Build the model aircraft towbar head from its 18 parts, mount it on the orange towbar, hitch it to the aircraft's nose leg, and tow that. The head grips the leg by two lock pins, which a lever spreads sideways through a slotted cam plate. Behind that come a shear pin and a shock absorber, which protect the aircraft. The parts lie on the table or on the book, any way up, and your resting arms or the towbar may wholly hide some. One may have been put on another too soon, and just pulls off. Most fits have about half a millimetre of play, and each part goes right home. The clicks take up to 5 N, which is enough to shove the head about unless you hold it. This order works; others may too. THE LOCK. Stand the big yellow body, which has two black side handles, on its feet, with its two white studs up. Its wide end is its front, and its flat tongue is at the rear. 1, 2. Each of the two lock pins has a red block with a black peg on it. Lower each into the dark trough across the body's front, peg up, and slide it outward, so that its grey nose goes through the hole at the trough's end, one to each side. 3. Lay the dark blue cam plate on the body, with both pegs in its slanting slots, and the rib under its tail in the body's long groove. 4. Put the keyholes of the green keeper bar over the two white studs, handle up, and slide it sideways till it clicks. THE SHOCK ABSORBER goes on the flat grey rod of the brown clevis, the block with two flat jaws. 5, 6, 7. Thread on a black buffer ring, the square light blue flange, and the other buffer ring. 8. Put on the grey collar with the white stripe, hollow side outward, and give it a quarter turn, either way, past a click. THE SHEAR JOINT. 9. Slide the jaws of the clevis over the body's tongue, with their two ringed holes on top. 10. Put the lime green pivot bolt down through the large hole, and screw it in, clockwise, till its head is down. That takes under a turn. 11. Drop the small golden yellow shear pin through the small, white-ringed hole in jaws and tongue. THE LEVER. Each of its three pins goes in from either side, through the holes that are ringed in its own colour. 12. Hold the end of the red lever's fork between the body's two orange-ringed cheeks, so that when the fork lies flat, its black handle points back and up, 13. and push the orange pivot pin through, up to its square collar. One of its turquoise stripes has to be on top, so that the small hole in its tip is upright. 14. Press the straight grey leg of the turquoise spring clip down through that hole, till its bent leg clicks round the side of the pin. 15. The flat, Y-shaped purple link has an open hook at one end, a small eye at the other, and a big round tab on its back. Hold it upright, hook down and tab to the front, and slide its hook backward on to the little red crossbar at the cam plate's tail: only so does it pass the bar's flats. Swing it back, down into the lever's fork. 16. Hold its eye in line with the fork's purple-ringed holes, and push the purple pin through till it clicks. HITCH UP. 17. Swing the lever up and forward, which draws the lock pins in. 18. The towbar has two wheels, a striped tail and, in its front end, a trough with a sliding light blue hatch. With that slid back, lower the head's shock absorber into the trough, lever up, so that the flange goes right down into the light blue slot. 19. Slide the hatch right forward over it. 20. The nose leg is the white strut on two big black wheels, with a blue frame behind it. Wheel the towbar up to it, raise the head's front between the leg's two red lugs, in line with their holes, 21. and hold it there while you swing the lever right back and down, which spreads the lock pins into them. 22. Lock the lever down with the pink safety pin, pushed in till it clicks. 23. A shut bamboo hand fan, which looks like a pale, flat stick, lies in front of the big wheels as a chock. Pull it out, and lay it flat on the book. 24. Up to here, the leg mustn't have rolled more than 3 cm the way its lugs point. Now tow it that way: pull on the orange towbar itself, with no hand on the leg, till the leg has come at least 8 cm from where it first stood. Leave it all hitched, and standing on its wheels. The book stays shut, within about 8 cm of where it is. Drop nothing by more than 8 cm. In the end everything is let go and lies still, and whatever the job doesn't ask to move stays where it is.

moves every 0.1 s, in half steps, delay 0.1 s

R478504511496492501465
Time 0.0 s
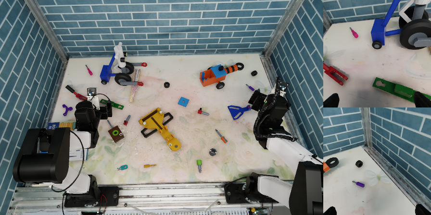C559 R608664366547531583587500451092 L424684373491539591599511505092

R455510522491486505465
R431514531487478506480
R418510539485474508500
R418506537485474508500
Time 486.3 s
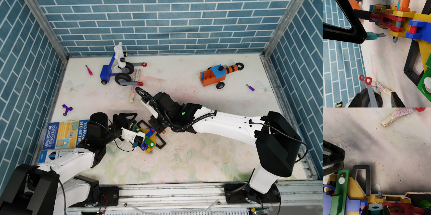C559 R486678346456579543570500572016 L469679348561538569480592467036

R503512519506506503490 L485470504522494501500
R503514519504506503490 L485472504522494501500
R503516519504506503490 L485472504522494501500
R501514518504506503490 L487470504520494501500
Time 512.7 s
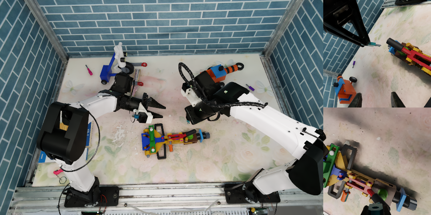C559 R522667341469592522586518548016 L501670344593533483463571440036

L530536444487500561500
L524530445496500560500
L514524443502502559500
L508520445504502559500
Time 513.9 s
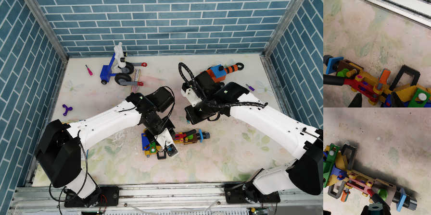C559 R522667341469592522586518548016 L502676314535592484414525456036

L450490469530510549500
L447492472532510547500
L452522481531510541500
L459552490528508534500
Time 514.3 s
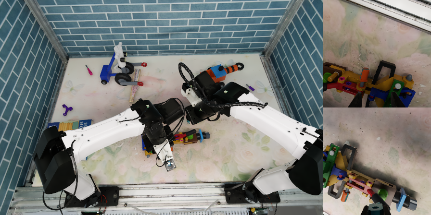C559 R522667341469592522586518548016 L495676308514599496407512466036

L470554498519504525500
L490556511521504523500
L515552522524506519500
L523546521525508524500
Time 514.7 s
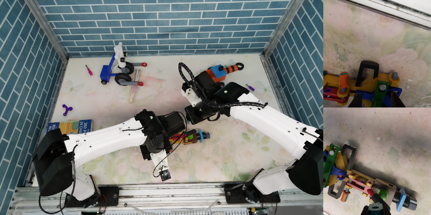C559 R522667341469592522586518548016 L492683308502600505404503471036

L521538521525508526500
L521516521525508524500
L527498524526510520500
L527494522525510522500
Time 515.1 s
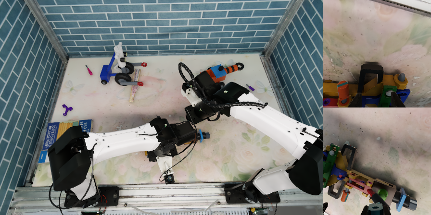C559 R522667341469592522586518548016 L495686310493598516403496476036

L520498517525510526500
L520500515526512530500
L522498513530514532500
L524494514530516530500
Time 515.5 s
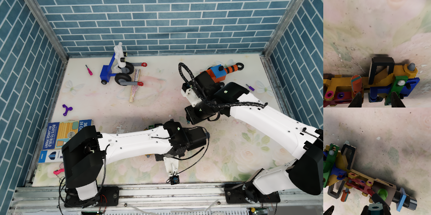C559 R522667341469592522586518548016 L500685312484595528402488483036

L520494513528514528500
L514494512525512526500
L512496512523510521500
L507498509518506519500
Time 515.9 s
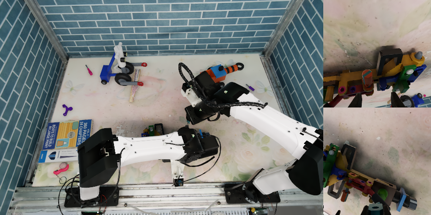C559 R522667341469592522586518548016 L503684313478590538402482487036

L507500505516506516500
L511498506516508516500
L516500504518510517500
L512500502514508514500
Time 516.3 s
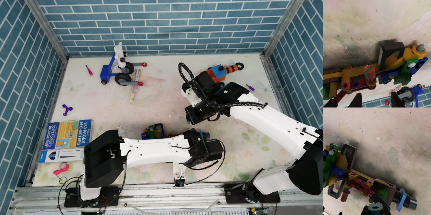C559 R522667341469592522586518548016 L505683313476586545403478490036

L506504503510504512500
L502504502507502509500
L502504502507502509500
L502506502505502509500
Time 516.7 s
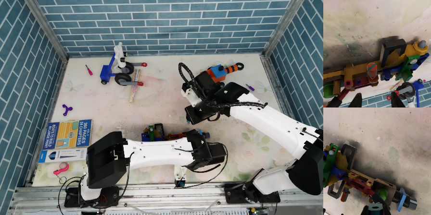C559 R522667341469592522586518548016 L505683313475585547403477490036

L504506503505502509500
L502506500503500506500
hold
hold
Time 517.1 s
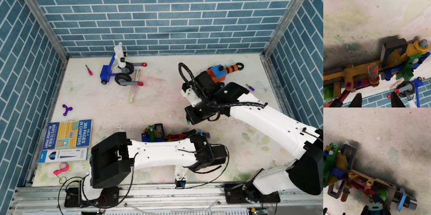C559 R522667341469592522586518548016 L506684314472583548404474490036

hold
hold
hold
hold
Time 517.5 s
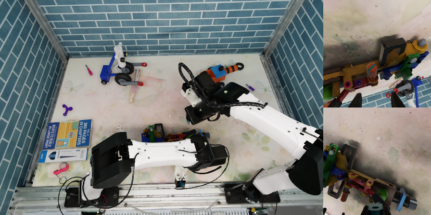C559 R522667341469592522586518548016 L506684314472583548404474490036

L499518506
L496532512500500498500
L494542515
L494542513503500496500
L498536516
L499532518
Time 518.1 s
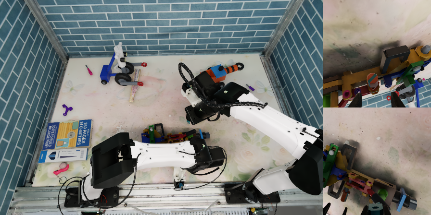C559 R522667341469592522586518548016 L505689314473583549404475490036

L497528518
L496528518
L494528515
L494528515
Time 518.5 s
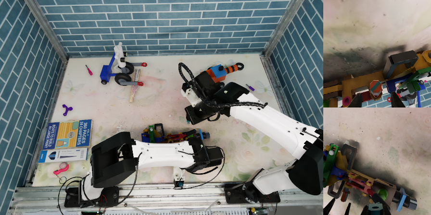C559 R522667341469592522586518548016 L505691315474583549404476489036

L494526513
L494520511
L495514509
L495512509
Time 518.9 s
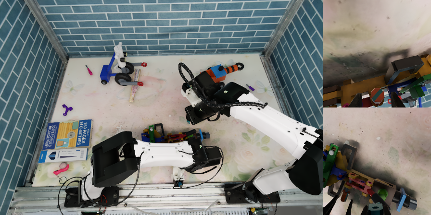C559 R522667341469592522586518548016 L505693316474583550403476490036

L493510509
L495508507
L497506504
hold
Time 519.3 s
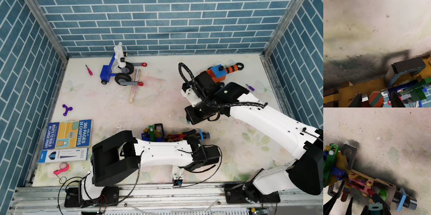C559 R522667341469592522586518548016 L504694317474583549404476489036

hold
hold
L500500500500500502469
L498500500500500502469
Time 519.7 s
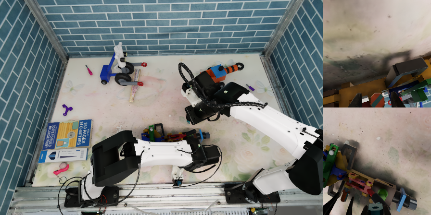C559 R522667341469592522586518548016 L504694317474583549403476490017

L498498500500500502485
L500498500500500500493
L500498500500500500493
L500498500500500500493
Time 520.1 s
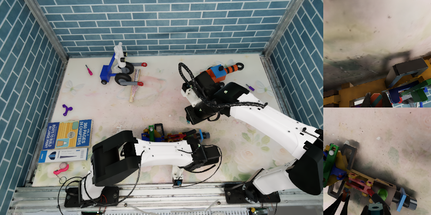C559 R522667341469592522586518548016 L504694317474583549404476490013

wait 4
L500500500495500491490
L500500500492500483490
L502500500494502469490
L504500503496500459490
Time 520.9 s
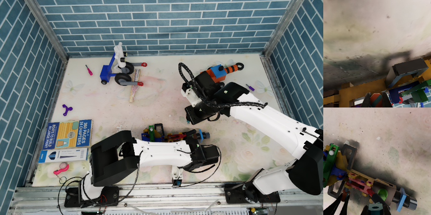C559 R522667341469592522586518548016 L504694317478584550402480491013

L506500503499498451490
L508502503499498449490
L507500505500498445490
L507500505500498445490
